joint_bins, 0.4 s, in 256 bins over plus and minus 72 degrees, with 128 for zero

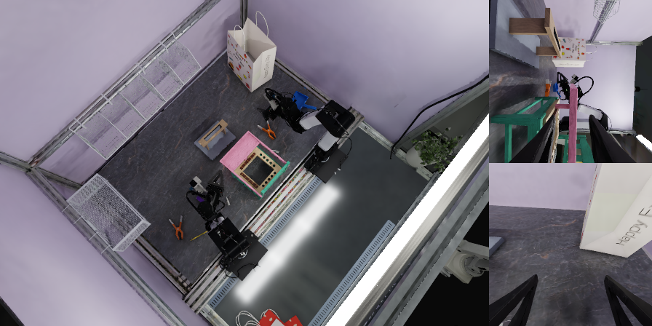R joints 0 90 20 45 -1 -2, 380 -307 71, 91 0 -42, 1 -100 3, 91. L joints -8 89 13 75 56 -90, 276 120 158, 43 -90 -1, 2 0 100, 44. Camera -11 290 1498, 18 -20 -96, -74 -67 0

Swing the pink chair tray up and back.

128 128 128 128 128 128 255 124 131 130 131 123 128 121
